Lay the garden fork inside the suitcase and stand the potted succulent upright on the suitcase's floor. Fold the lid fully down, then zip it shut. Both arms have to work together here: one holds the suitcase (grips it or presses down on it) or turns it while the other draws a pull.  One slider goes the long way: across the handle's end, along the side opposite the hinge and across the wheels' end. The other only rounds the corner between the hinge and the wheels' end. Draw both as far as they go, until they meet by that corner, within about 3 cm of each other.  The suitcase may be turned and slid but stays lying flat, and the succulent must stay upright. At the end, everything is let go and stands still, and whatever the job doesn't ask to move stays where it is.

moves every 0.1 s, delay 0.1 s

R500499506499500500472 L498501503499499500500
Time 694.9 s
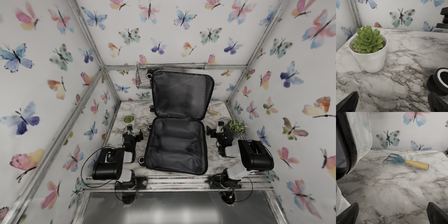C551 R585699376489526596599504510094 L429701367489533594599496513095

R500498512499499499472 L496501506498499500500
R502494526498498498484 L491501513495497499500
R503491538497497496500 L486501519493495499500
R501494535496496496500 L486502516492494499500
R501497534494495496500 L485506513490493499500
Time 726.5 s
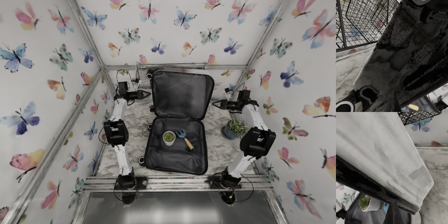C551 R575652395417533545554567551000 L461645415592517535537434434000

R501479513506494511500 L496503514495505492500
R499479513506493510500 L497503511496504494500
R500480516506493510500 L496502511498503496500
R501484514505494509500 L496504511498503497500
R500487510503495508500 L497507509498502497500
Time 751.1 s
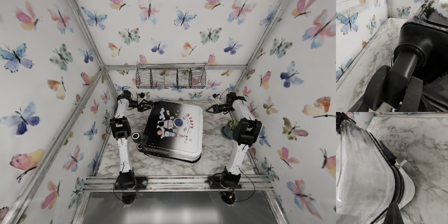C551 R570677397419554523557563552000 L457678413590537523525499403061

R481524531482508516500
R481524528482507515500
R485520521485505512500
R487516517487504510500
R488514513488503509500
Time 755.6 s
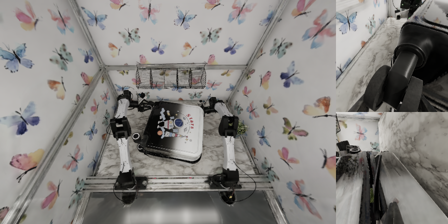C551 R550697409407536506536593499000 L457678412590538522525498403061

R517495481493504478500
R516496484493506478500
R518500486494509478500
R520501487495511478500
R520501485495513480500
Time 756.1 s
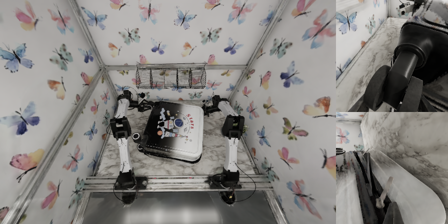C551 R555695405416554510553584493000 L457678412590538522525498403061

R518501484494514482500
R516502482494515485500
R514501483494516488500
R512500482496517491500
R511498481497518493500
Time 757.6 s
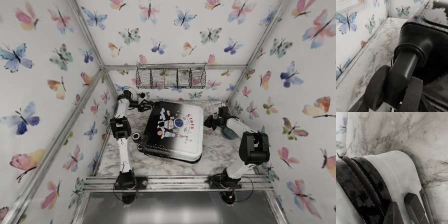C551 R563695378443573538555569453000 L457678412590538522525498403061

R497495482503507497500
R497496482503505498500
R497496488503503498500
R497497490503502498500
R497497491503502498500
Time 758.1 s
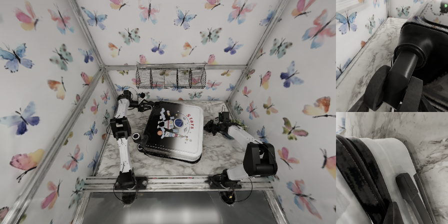C551 R562695369446573542553568450000 L457678412590538522525498403061

R497498490502502498500
R497497491502502498500
R498497495502502498500
R497498494
R497498494
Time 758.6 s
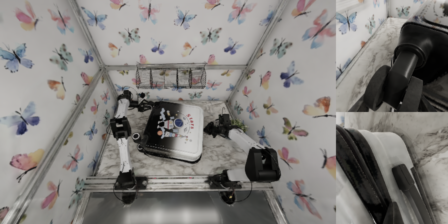C551 R561694365447573543553568450000 L457678412590538522525498403061

R497498493
R497498493
R497498496
R498498498
R498498500
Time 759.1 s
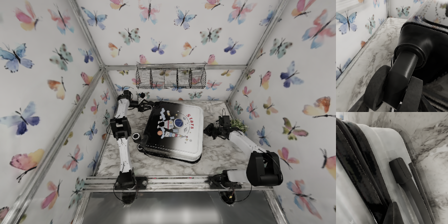C551 R561694362447573543553568450000 L457678412590538522525498403061

R498498501
R498498500
R498498500
R498498501
R498498501
R499498502
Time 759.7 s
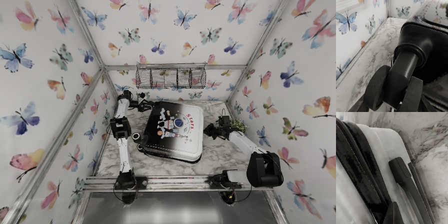C551 R561694362449574544554568450000 L457678412590538522525498403061

R499498502
R498499501
R498499501
R499498502
R499498502
R498498501
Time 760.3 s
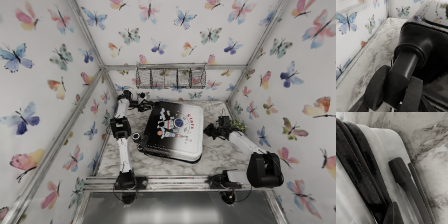C551 R561694362449574544554567450000 L457678412590538522525498403061

R504496502
R510494502
R522489509501498501500
R533486516499498500500
R529489515
R524498518496496498514
R520505520493494499506
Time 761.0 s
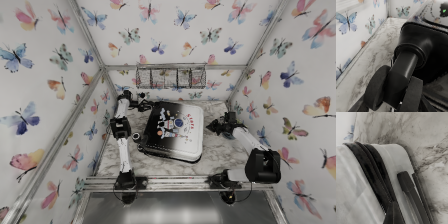C551 R568688368447571547553571453003 L457678412590538522525498403061

R522505528492494500500
R522504533493494502504
R517504532494492504510
R513506529494492505506
R509509530494491507511
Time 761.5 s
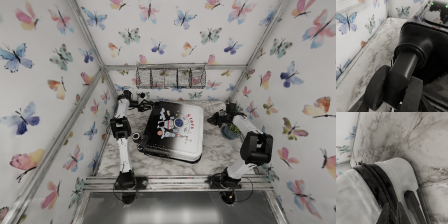C551 R573688385440570540554572456012 L457678412590538522525498403061

R505511530494490509510
R503511527495491509506
R498513526495491511511
R495514525495490513511
R496512521496492512506
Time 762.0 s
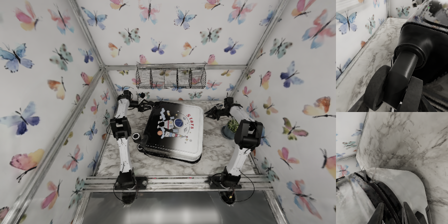C551 R572689399430563532551577462030 L457678412590538522525498403061

R491515518496491514510
R484516516495490516510
R477513517496489518512
R474514511495489518507
R481512501494492514500
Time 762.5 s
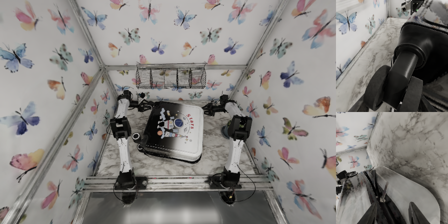C551 R564693411415547523540587471048 L457678412590538522525498403061

R485506497494493513500
R489503496494495511500
R491503497495496511500
R491506495494496510500
R494509496494497508500
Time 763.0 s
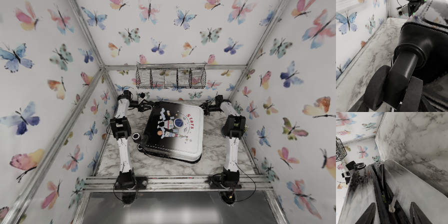C551 R557692412408537516532591474048 L457678412590538522525498403061

R497509496494497507500
R498508495494498506500
R498507495494498506500
R497507494493498506500
R499508495493499505500
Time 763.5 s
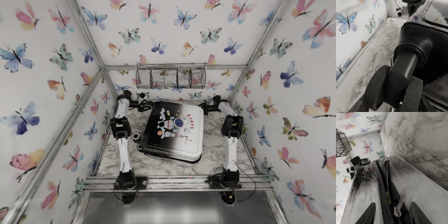C551 R553690411405529512526593475048 L457678412590538522525498403061

R502510496493500503500
R505511497494500502500
R506512497493501501500
R506512497494501501500
R506513498494501501500
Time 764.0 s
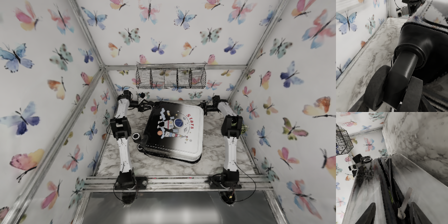C551 R552690411405528511524594475048 L457678412590538522525498403061

R506512498494501501500
R505511498495501501500
R504505499497500500500
R504499500
R503497500
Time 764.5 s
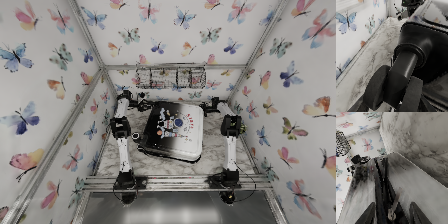C551 R553693410404527509523592469048 L457678412590538522525498403061

R501498500
R499498500
R499498501
R499498501
hold
hold
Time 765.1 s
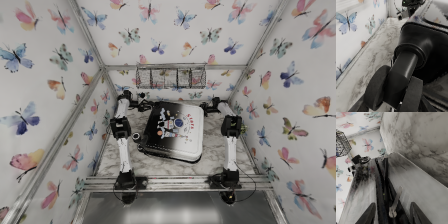C551 R553693410404528509523592469048 L457678412590538522525498403061

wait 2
R497500501
R493501501
R487503502
R481504501
R479500500
R480492501
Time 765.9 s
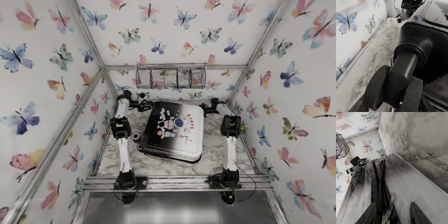C551 R549698410404527508523591465048 L457678412590538522525498403061

R488485502504501500495
R495482502505501499495
R498481502504501499490
R499483501504501499490
R499484501503501499490
